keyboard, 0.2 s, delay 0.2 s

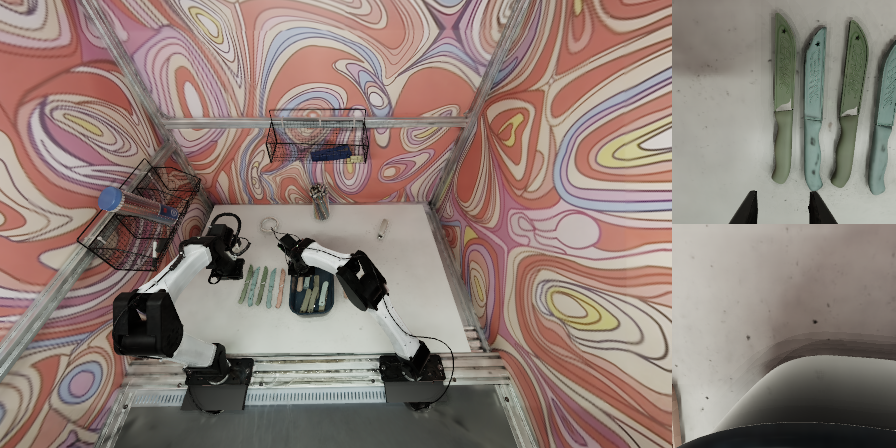R -151 877 462, -17 97 19, 98 16 8, 20. L -370 788 403, 1 99 13, 100 -1 1, 28. Camera 896, -1 77 64, 100 1 0

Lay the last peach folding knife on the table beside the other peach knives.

R> d2 r36 s4 x20 L> x1
